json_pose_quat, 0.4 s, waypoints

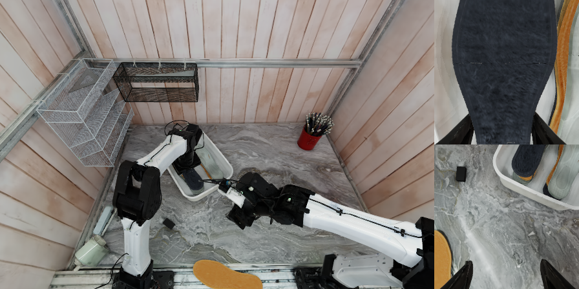R 197 -3 161, 30 47 -83, 84 -54 0, 76. L 409 188 71, 14 12 -98, 54 -84 -2, 62. Camera -51 61 801, 63 -1 -77, -2 -100 0
{"right": {"position": [0.197, -0.003, 0.161], "rotation": [0.139, -0.840, -0.459, -0.252], "gripper": 0.076}, "left": {"position": [0.409, 0.188, 0.071], "rotation": [0.038, -0.956, -0.280, -0.084], "gripper": 0.062}}

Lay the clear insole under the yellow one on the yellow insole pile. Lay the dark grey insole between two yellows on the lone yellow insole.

{"right": {"position": [0.138, 0.003, 0.143], "rotation": [0.152, -0.813, -0.507, -0.244], "gripper": 0.077}, "left": {"position": [0.412, 0.186, 0.048], "rotation": [0.033, -0.955, -0.281, -0.094], "gripper": 0.022}}
